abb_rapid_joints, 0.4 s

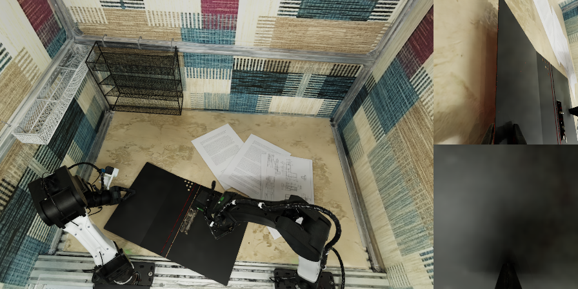R joints 62 108 66 -48 1 28, 161 -24 14, 1 0 -100, 53 -85 1, 0. L joints 39 114 51 -43 61 47, 285 349 26, 45 -76 -48, -21 -61 77, 16. Camera -110 11 967, 57 0 -82, 4 -100 3
T_ROB_R: MoveAbsJ [61.5,107.7,65.7,-47.6,1.1,28.5], vmax, fine, tool0;
T_ROB_R: g_MoveTo 0.0;
T_ROB_L: MoveAbsJ [39.2,113.7,50.7,-42.7,60.8,47.4], vmax, fine, tool0;
T_ROB_L: g_MoveTo 16.2;

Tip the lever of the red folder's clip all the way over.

T_ROB_R: MoveAbsJ [61.4,108.4,65.5,-47.8,0.4,28.6], vmax, fine, tool0;
T_ROB_L: MoveAbsJ [39.2,113.7,51.3,-41.2,60.5,48.5], vmax, fine, tool0;
T_ROB_L: g_MoveTo 11.1;
